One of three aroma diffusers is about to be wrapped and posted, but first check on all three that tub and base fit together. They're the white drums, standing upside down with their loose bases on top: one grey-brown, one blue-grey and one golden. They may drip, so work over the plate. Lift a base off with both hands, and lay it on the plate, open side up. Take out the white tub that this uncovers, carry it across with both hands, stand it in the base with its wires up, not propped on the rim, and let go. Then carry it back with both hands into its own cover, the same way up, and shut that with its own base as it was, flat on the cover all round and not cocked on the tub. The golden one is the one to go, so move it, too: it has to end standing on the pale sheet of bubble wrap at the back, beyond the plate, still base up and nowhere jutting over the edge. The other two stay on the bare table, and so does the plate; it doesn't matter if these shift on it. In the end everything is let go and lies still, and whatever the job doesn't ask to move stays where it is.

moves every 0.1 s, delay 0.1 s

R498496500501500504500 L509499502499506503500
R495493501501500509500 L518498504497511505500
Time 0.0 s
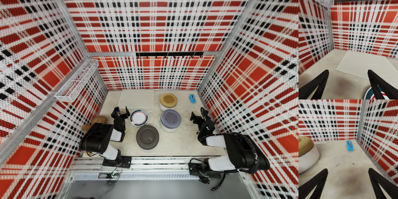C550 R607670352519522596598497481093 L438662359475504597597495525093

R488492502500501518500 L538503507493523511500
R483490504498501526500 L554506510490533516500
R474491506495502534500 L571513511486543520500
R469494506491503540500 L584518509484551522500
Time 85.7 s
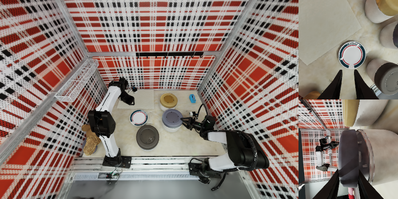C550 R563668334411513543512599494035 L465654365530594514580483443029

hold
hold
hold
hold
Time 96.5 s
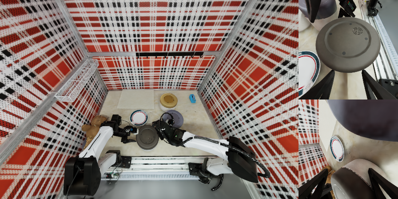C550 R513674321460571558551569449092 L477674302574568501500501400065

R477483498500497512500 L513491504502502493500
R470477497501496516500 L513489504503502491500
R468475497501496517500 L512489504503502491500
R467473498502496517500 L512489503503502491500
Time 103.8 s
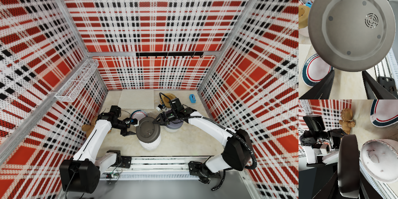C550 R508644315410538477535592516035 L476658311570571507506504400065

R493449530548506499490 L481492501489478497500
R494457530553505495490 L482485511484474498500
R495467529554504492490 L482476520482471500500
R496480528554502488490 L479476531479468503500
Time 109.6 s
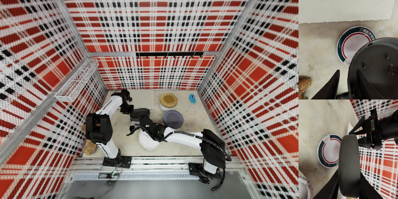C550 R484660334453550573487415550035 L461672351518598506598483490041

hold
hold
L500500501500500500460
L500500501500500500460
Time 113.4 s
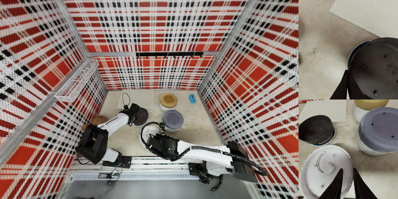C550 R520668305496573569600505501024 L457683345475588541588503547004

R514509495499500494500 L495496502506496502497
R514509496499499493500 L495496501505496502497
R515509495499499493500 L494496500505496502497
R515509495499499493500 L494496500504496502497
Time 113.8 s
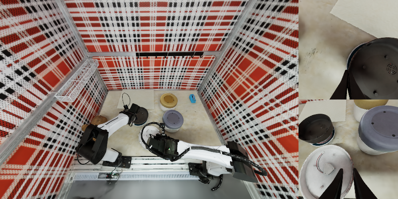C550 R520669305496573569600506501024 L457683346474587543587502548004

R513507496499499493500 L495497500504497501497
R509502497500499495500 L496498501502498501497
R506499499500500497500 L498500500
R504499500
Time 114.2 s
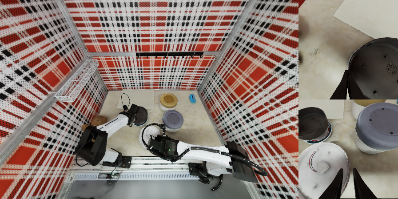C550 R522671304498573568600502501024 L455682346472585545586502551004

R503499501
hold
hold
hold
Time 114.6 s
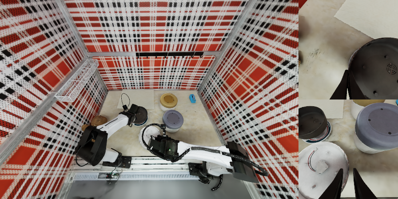C550 R523671304499574568600501501024 L455682346471585545586502551004

hold
L501504501500501499497
L502508501501500499497
L502515501
L502521500
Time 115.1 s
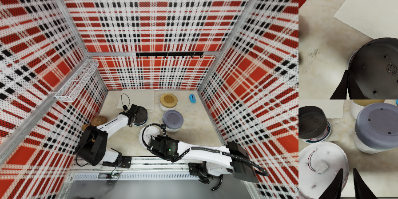C550 R523671304499574568600500501024 L455683346472584546586501551004

L502522500
L502521500
L502513501
L502507502
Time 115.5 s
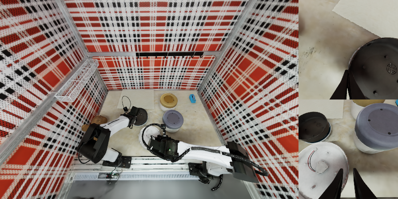C550 R523671304499574568600500501024 L455688345472584546586501551004

L501504501
L501505500
L500505499
L500505499
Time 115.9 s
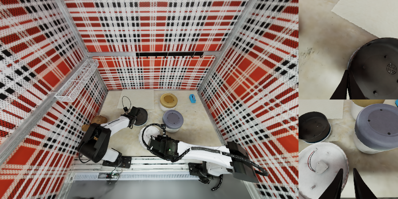C550 R523671304499573568600500501024 L456689346472584547586500551004

L500504498
L500502499
hold
hold
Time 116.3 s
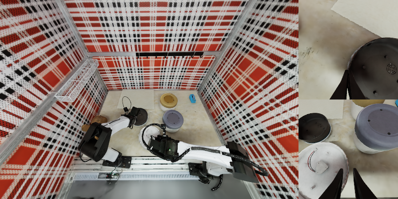C550 R523671304499573568600500501024 L456689346472584546586500551004

L500501499499501500521
L500501499499501500521
L500493499499501500516
L500486498
L500474498
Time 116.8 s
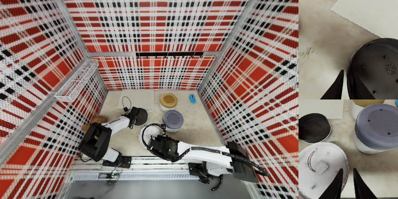C550 R523671304499573568600500501024 L456689346472584546586501551022

L501462499
R499500500499499500500 L506456493499503498500
L509458483496505498500
L518469462489510498500
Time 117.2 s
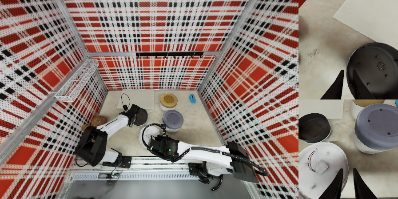C550 R523671304499573568600500501024 L457680346473584547586500551022

L526477447483514497500
R498499499 L534482430478519496500
R499499500498498500500 L537483419475522495500
L536482415474524495500
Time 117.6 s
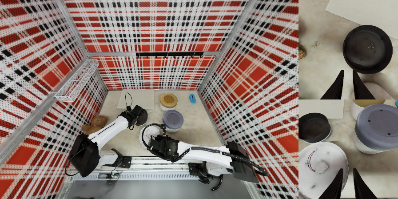C550 R523670304499573568600499502024 L467673333483590540594503535022

R498499500 L532482416475524495500
L523485430479519496500
L516489443483515497500
L507496463488508499500
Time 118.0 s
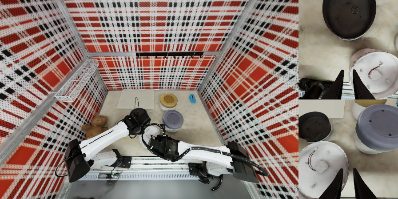C550 R523670304498574567600499503024 L480669311496597525600502508022

R500500501499500501500 L502501478493504499500
L498503488495501499500
L496505491496501499500
L496504492497500500500
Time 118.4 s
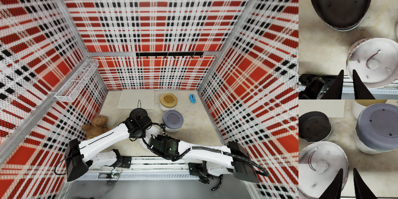C550 R523670304498575566600500503024 L482670306498598519600502503022

L497501493
L498499495
L498499495
L497499495
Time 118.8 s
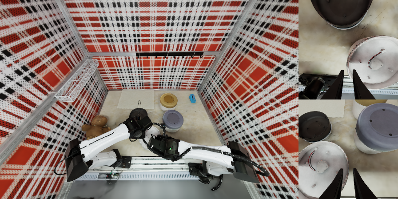C550 R523670304498575566600500504024 L482671305497598518600502503022

L497499495
L497499496
L498500497
L498501498
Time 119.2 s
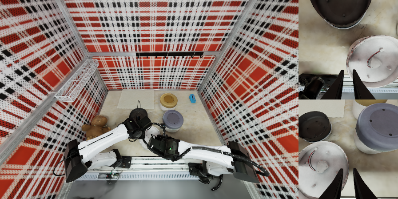C550 R523670304498575566600500504024 L482670305499598518600501503022

L498501498
hold
hold
hold
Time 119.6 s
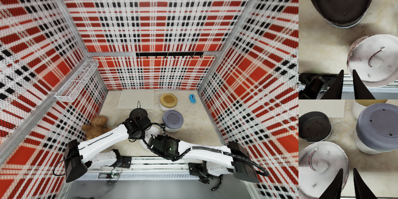C550 R523670304498575566600500504024 L482671304498598517600501503022

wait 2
R500503500 L500503501
R499506501 L500506501
R499512501 L501511501
R500518501 L502513502
R503521501 L503513503
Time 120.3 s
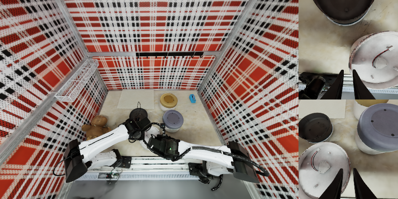C550 R522670304496574567600502504024 L480673303496599516600503503022

R504522500 L504511503
R503518500 L505506504
R502515500499500497500 L505503504
R502513500499500497500 L505503504
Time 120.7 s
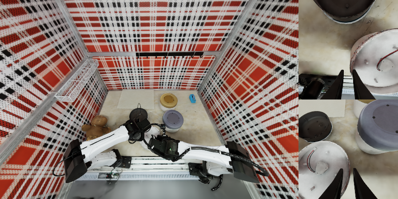C550 R522673304495574567600503504024 L480676302496599516600503503022

R503513499498500497500 L505503504
R504513499498500496500 L505503504
R504513499498500496500 L505503504
R504511499499500496500 L505503504
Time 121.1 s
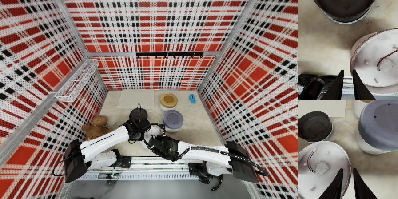C550 R522674305495574567600503503024 L480676302496599516600503503022

R503507499 L505503504
R501503500 L505503504
L505503504
L505503504
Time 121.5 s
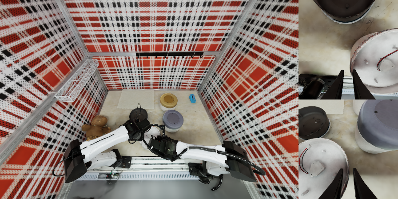C550 R523676304497575566600500504024 L480676302496599516600503503022

R500499500 L505503504
R501499500 L504502504
R501494497 L505497504
R500489495 L505492504
R500489495 L505492504
R500488497 L505492504
R498488498 L506492504
R496488499 L506492504
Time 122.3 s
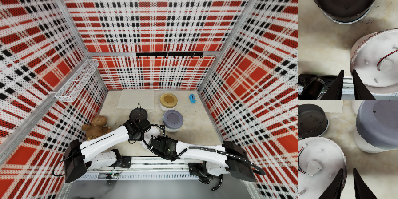C550 R524676304499575566600498504024 L480676303497599516600503503022

R495488499501500503500 L505494503
R495488499501500504500 L502497501
R496490499501500503500
R498492499
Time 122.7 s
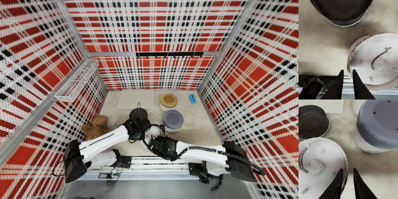C550 R523675304499575566600498504024 L481674304499598518600501503022

R499494500
R500496500
hold
hold
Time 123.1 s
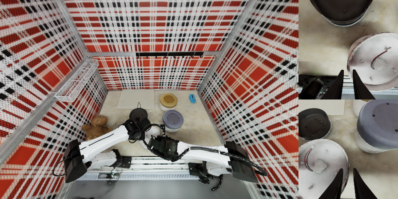C550 R523673304497575566600500504024 L481674304499598517600501503022

hold
hold
hold
hold
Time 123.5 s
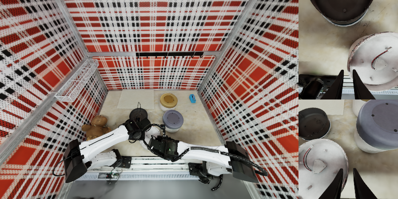C550 R523674303498575566600500504024 L481674303498598517600501503022

R499501502 L500502501
R498503503 L500503502
R498505503 L500505502
R498508504 L500508502
R498509503 L500509501
R500511503 L499510500
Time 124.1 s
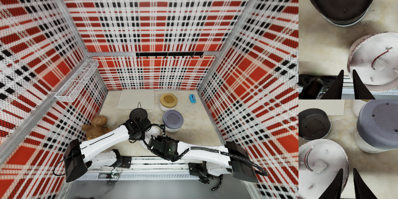C550 R523673304497575566600501504024 L482674304498599517600501503022

R501511502 L497510499
R502512502 L497509499
R503512502 L497507499
R504512502 L497507499
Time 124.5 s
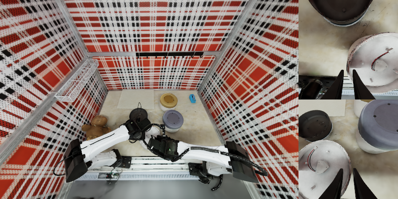C550 R522673304496575566600503504024 L482675304498598517600501503022

R504512502499500497500 L497507499
R504512502499500497500 L497506499
R504511501499500497500 L499503500
R503509500
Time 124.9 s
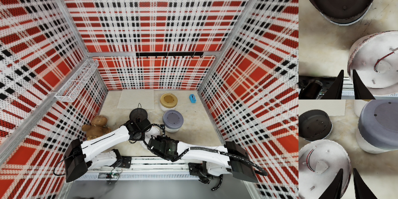C550 R522674304496575566600502504024 L481676303498599517600502503022

R502505500
hold
hold
hold
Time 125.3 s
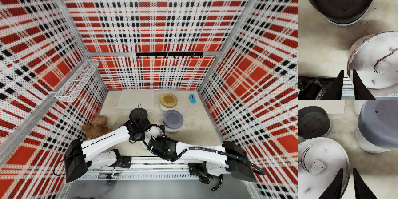C550 R522676304497575566600501504024 L481676303498599517600501503022

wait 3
R500500500500500500476 L499500500499501500477
R500500500500500500476 L499500500499501500477
R500500500500500500492 L499500499499501500491
L498500499
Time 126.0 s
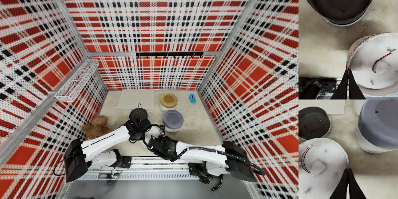C550 R522676304497575566600501504004 L482676304499598518600500503003

L498500499
L498500498
L499500498
L499500498
L499500499
L499500498
L499500498
R502491499 L498490498
R503481499 L498480497499500501498
R501470499 L499471498
R502462500 L502463499500500499498
R503469500 L502472500
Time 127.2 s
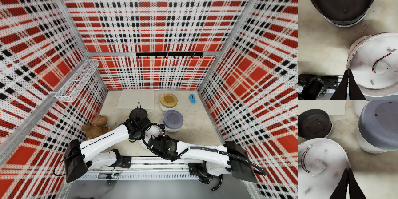C550 R521672304496575566600502503003 L481672304498599516600502503003

R504479501 L503482500
R504488500 L503491500
R503489501 L503492500
R503489500 L503492500
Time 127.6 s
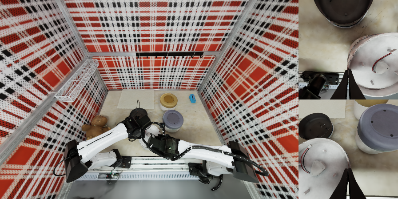C550 R521669304497575566600502503003 L481668304498599516600502503003

R503489500 L503492500
R503490500 L503493500
R503492501 L502494500
R502495501 L501496501
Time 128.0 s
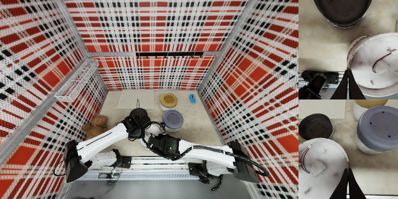C550 R522667304497576565600501503003 L481667304498599516600501503003

R501496501 L500498501
R500498501
hold
hold
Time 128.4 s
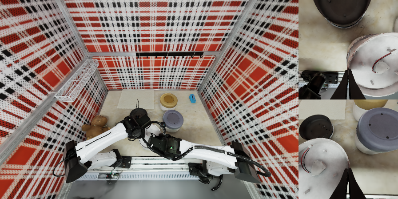C550 R522666304497575566600501503003 L482667304500599516600500503003

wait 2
R501495500 L499495500
R502490500 L498490500501500502498
R503479500 L497479499
R503471499501500499497 L497471499
R502467499 L497467499
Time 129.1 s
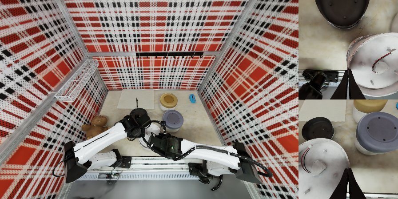C550 R522662304496575567600501504003 L482662304500598517600499503003

R502466499 L497466498
R498473504 L495473503499502503498
R494480509499499499497 L494479509499503503498
R486491521 L489491521499504503498
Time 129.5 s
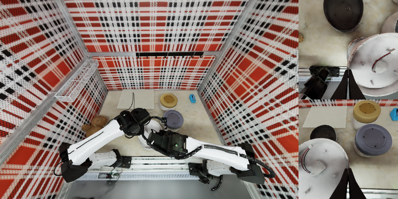C550 R522650305496573568600502504003 L482650305501598520600498504003

R478500531498497500497 L484499532499505503498
R470506543498497500497 L478504544498505504498
R466508551497497500497 L474506552498505504498
R465507556498497500497 L472505558499504504498
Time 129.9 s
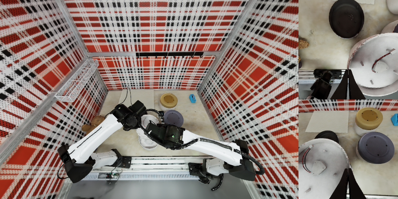C550 R517647315496573568600502504003 L476648315502598520600497504003

R464507558498497499497 L471505559499504504498
R465507559499497500497 L471505561500504504498
R465508560499497500497 L471505562500503503498
R467514557499497500497 L473511559501503503498
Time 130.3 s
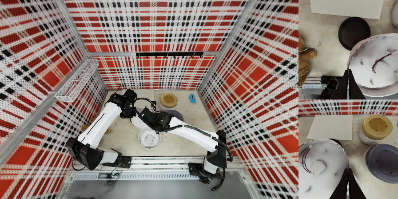C550 R506646334496573568600501505003 L466648333501598519600498506003

R469520554499497500497 L474517557501502503498
R474529544 L479527547501502503498
R478535537499498502497 L484533541501502502498
R484539525 L489536528501502502498
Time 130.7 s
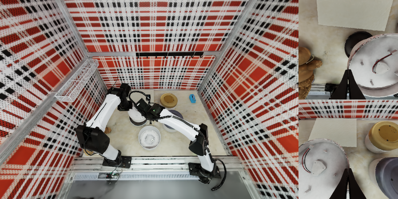C550 R498650349496573568600501505003 L458652348500598519600499507003

R487541517 L492539519
R490539511 L494536512
R492535509499499501497 L495532509500502502498
R492525509 L495522509
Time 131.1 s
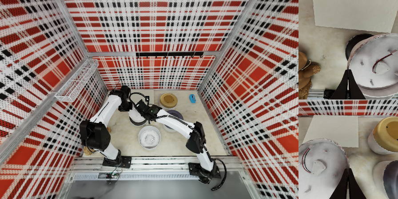C550 R497658352496573568600500505003 L457660351500598518600498507003

R493519508 L495516508
R493517508 L495513508500502503498
R493516508 L495512508500502503498
R493516508 L495512508500502503498
R493516508 L495513508500502503498
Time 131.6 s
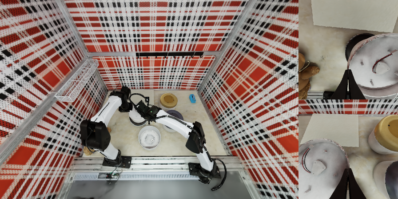C550 R497660352496574568600500505003 L457662351501598518600498507003

R493515507 L496512507
R494511504 L497508504
R496506502 L498503501
R497502500
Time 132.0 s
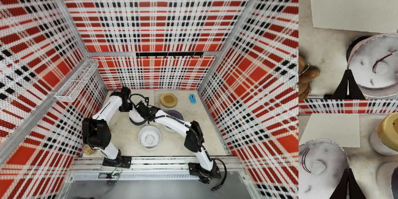C550 R496664354496573568600501505003 L456665354499598519600500506003

R498501499 L500500498
R498501499 L500500498
R499500498 L500500498
R499500498 L500500498
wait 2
R499503499498499501497 L500501499499500500498
R498505499497499501497 L500503500498500500498
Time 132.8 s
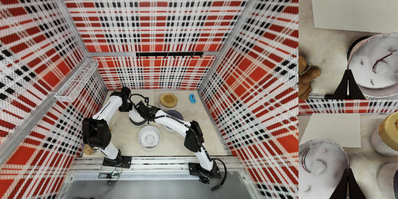C550 R495664354495573568600502505003 L455665354498598519600501506003

R499508499 L501506501
R499510499 L501509501
R500510499 L502509501
R500509500 L501508501
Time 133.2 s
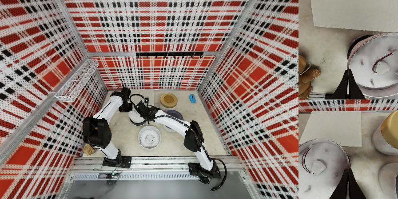C550 R495666354494575566600502506003 L455667353497599517600502506003

R500506500 L502506502
R500504501 L502504502
R500506501 L502506502
R500509501 L502509503
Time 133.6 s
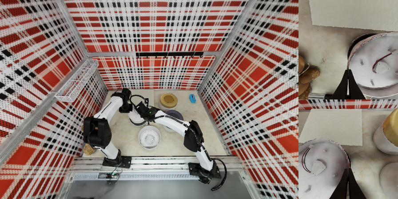C550 R495668354494575565600502507003 L455668353497599516600502506003

R500510501 L502510502
R501510501 L502510502
R501507501 L502506503
R501504501 L502503503
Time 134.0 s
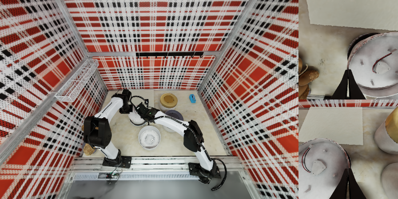C550 R495670354494576565600502507003 L455671352497599516600502506003

R501501501 L502501503
L502501502
L502501502
L502501502
L502501502
L502501502
